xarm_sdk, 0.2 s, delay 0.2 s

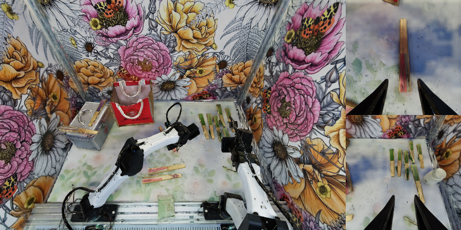R 297 -345 165, 76 -2 -65, -2 -100 1, 39. L 352 -59 58, 43 25 -87, 48 -88 -1, 59. Camera -134 -59 878, 65 -1 -76, -1 -100 0
right.set_servo_cartesian([297.1, -344.9, 165.1, 178.9, -49.5, -0.4])
right.set_gripper_position(354)
left.set_servo_cartesian([352.4, -59.1, 57.6, -179.2, -29.6, 28.2])
left.set_gripper_position(539)

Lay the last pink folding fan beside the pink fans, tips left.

right.set_servo_cartesian([293.7, -340.3, 173.4, 179.8, -51.0, 0.0])
right.set_gripper_position(356)
left.set_servo_cartesian([352.5, -59.0, 57.7, -179.2, -29.6, 28.2])
